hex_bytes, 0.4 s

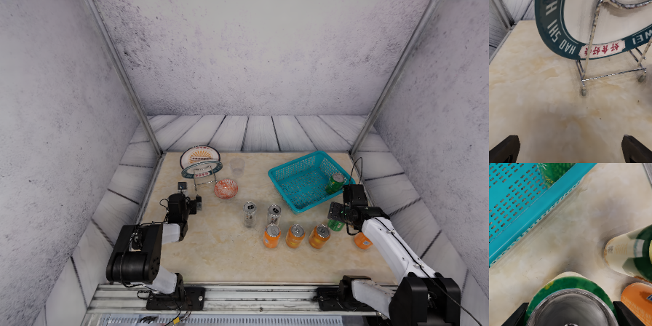R 394 774 405, 19 86 48, 94 -2 -35, 66. L -270 816 510, -9 48 87, 100 6 7, 88. Camera 898, 0 75 66, 100 1 0

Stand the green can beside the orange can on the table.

75C8048F07FB80A80550D800800800800800800000
